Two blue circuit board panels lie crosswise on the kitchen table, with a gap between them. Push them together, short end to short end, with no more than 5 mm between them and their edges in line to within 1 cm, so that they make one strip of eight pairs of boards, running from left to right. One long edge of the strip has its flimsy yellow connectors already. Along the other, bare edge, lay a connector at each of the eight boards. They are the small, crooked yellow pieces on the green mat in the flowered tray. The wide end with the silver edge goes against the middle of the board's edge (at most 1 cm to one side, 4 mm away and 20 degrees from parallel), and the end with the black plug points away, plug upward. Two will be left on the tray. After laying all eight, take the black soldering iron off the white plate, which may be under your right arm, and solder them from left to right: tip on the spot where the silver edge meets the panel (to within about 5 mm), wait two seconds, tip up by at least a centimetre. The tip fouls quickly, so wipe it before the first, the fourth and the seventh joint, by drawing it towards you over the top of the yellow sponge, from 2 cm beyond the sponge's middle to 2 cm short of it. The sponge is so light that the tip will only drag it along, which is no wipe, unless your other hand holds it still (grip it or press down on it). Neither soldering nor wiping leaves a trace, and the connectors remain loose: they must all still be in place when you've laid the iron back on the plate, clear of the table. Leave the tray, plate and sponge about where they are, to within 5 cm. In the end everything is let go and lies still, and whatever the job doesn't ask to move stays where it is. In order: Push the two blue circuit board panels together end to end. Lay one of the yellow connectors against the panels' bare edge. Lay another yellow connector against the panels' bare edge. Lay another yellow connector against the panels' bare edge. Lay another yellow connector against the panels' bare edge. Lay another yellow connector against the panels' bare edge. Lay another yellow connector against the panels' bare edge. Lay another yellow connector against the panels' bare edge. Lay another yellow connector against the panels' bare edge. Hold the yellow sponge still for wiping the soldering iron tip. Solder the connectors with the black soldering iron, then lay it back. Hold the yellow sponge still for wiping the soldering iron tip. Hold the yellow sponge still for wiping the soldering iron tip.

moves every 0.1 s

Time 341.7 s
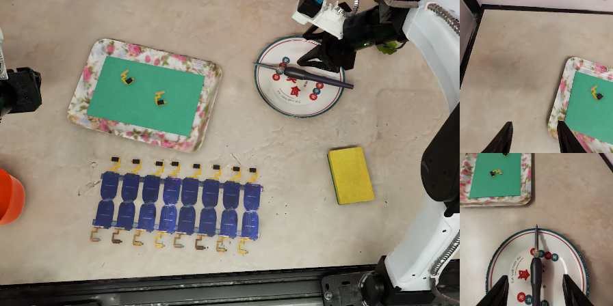C575 R537658344434574515526503597055 L408654326493573568599500511050

hold
R500502500
hold
hold
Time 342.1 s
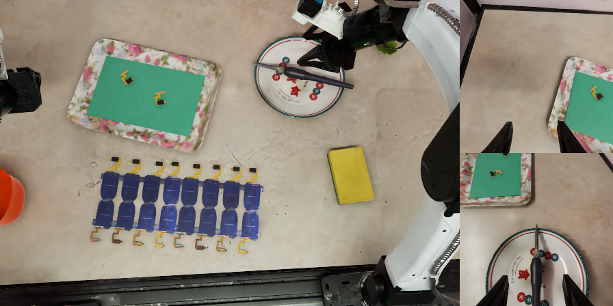C575 R537658344434574515526503597055 L408654326493573568599500511050

done
